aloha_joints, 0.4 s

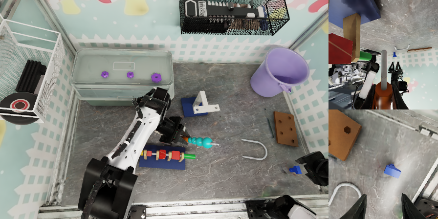R joints -34 63 46 -63 4 35, 152 -426 103, 10 -18 -98, -94 -35 -3, 50. L joints -22 107 82 -67 55 -83, 265 51 147, -31 -75 -58, 90 -43 8, 18. Camera 127 179 750, 40 -8 -91, -4 -100 7
[-0.391, 1.869, 1.439, -1.172, 0.955, -1.440, 0.19, -0.600, 1.098, 0.805, -1.105, 0.075, 0.616, 0.54]

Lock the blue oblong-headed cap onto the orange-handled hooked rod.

[-0.391, 1.869, 1.438, -1.172, 0.955, -1.440, 0.00, -0.624, 1.167, 0.787, -1.067, 0.149, 0.894, 0.54]
